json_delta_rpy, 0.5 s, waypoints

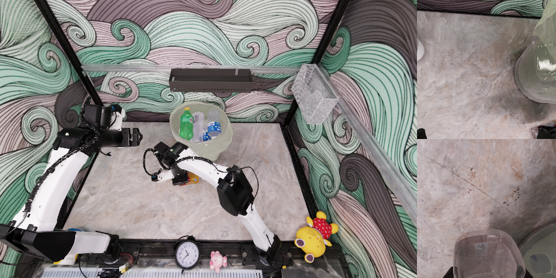R 288 58 104, 16 3 -99, 96 24 16, 48. L 347 242 325, 67 -13 -73, -5 -99 13, 94. Camera -127 -71 879, 64 0 -76, 1 -100 0

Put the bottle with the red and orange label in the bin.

{"right": {"position": {"x": -9.9, "y": 3.5, "z": 41.4}, "rotation": {"roll": 4.4, "pitch": -0.9, "yaw": -2.5}, "grip": 0.44}, "left": {"position": {"x": -43.2, "y": 46.5, "z": -5.7}, "rotation": {"roll": 3.1, "pitch": -3.7, "yaw": 0.2}, "grip": 1.00}}
